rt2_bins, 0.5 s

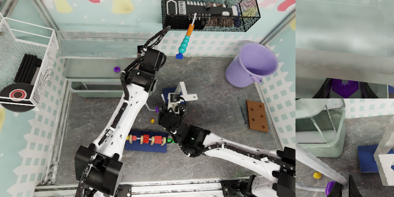R 365 49 120, 85 16 -49, 10 -98 -15, 9. L 484 156 201, 64 5 -77, 9 -100 0, 40. Camera 127 179 750, 40 -8 -91, -4 -100 7

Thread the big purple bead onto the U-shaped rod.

0 128 128 128 128 128 128 255 85 133 149 111 134 112 255
